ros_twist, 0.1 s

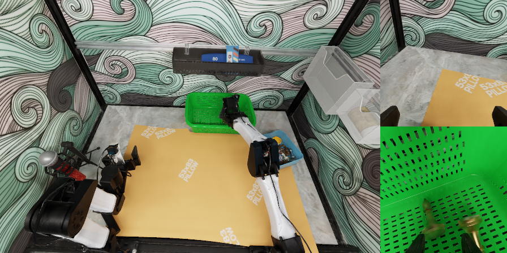R 680 -189 38, 75 -15 -64, -30 -94 -13, 38. L 358 317 120, 98 14 -12, 15 -99 8, 94. Camera -58 18 814, 63 2 -78, 4 -100 1

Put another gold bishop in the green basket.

right_twist: {linear: {x: -0.078, y: -0.006, z: 0.225}, angular: {x: 0.27, y: -0.03, z: -0.40}}
right_gripper: {position: 0.036}
left_twist: {linear: {x: 0.000, y: 0.000, z: 0.000}, angular: {x: 0.00, y: 0.00, z: 0.00}}
left_gripper: {position: 0.094}
